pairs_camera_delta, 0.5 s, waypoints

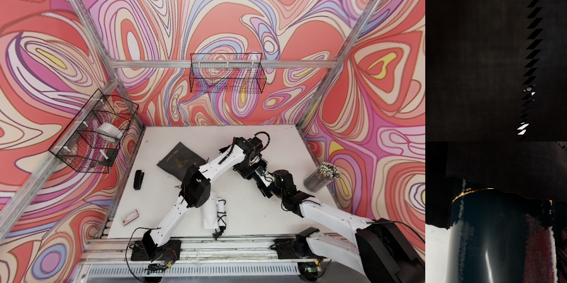R 265 205 800, -22 -9 97, 78 -62 12, 64. L 156 166 802, 13 60 79, 57 61 -55, 50. Camera 799, -1 -64 -77

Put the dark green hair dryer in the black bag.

R: position x=+3 y=+14 z=+7 rotation rx=-1.3 ry=+0.2 rz=-0.5 grip=+15 | L: rotation rx=-0.1 ry=+0.1 rz=-0.3 grip=-42
